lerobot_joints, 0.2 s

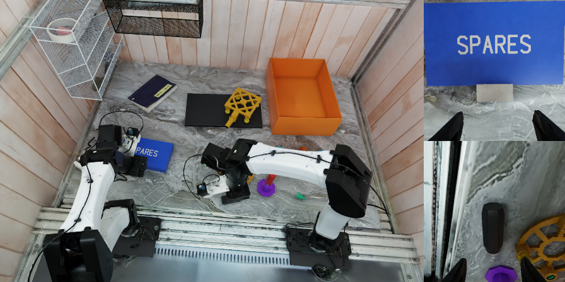R joints 67 100 72 -63 0 -41, 121 -25 79, -1 -1 -100, 96 29 -1, 55. L joints 11 48 31 -51 8 16, 190 316 83, 40 -6 -92, -13 -99 1, 69. Camera -186 33 894, 52 3 -85, 7 -100 1
{"right_j1.pos": 67.4, "right_j2.pos": 99.9, "right_j3.pos": 71.9, "right_j4.pos": -62.8, "right_j5.pos": 0.4, "right_j6.pos": -40.7, "right_grip.pos": 61, "left_j1.pos": 10.7, "left_j2.pos": 48.2, "left_j3.pos": 31.2, "left_j4.pos": -50.6, "left_j5.pos": 7.8, "left_j6.pos": 15.8, "left_grip.pos": 76}

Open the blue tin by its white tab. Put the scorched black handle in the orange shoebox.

{"right_j1.pos": 67.7, "right_j2.pos": 101.9, "right_j3.pos": 67.3, "right_j4.pos": -56.1, "right_j5.pos": 0.3, "right_j6.pos": -40.2, "right_grip.pos": 59, "left_j1.pos": 10.8, "left_j2.pos": 50.6, "left_j3.pos": 26.2, "left_j4.pos": -42.3, "left_j5.pos": 7.8, "left_j6.pos": 15.9, "left_grip.pos": 75}
